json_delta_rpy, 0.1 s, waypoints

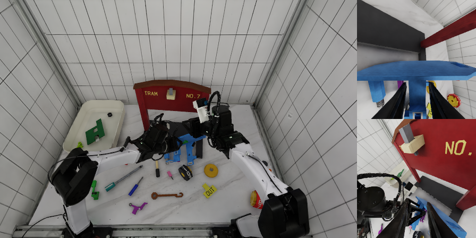R 378 -105 268, 62 68 -39, 59 -73 -35, 35. L 370 -58 108, 50 -58 -64, -11 -78 62, 43. Camera -120 -62 880, 64 0 -76, 0 -100 0

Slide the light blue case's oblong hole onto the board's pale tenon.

{"right": {"position": {"x": -0.1, "y": -0.2, "z": 0.3}, "rotation": {"roll": 0.1, "pitch": -0.1, "yaw": 0.1}, "grip": 0.37}, "left": {"position": {"x": 0.4, "y": 0.0, "z": -0.6}, "rotation": {"roll": 0.0, "pitch": 0.2, "yaw": 0.5}, "grip": 0.00}}
